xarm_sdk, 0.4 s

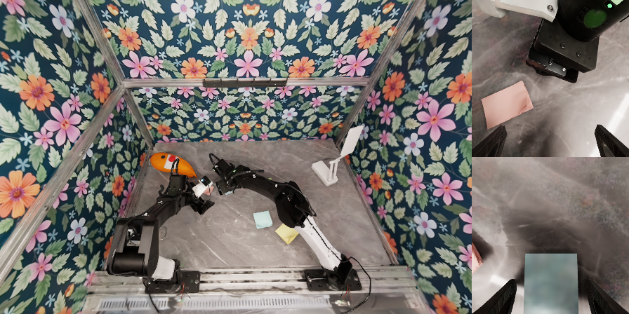R 414 104 16, 38 18 -91, 42 -91 0, 72. L 327 199 69, 45 -55 -71, -77 -64 0, 93. Camera -122 62 893, 64 0 -77, -1 -100 -1
right.set_servo_cartesian([414.2, 104.4, 15.7, 179.9, -24.6, 25.1])
right.set_gripper_position(653)
left.set_servo_cartesian([326.5, 199.1, 69.4, 179.8, -45.0, -50.3])
left.set_gripper_position(840)

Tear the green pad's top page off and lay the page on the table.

right.set_servo_cartesian([414.2, 101.1, 42.2, 181.5, -23.5, 21.2])
right.set_gripper_position(850)
left.set_gripper_position(850)
